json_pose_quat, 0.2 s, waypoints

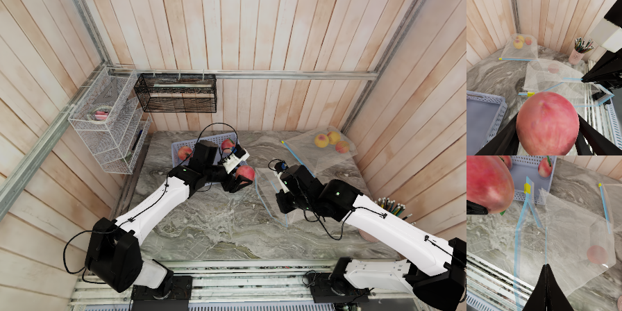R 234 -105 235, 53 23 -82, 41 -91 1, 1. L 305 18 254, 25 -85 -47, -92 -35 15, 67. Camera -117 72 882, 63 -2 -77, -2 -100 1
{"right": {"position": [0.234, -0.105, 0.235], "rotation": [0.061, -0.931, -0.203, -0.298], "gripper": 0.001}, "left": {"position": [0.305, 0.018, 0.254], "rotation": [0.343, 0.727, -0.454, 0.385], "gripper": 0.067}}

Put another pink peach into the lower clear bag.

{"right": {"rotation": [0.062, -0.931, -0.203, -0.298], "gripper": 0.000}, "left": {"position": [0.298, 0.008, 0.285], "rotation": [0.362, 0.705, -0.432, 0.430], "gripper": 0.063}}
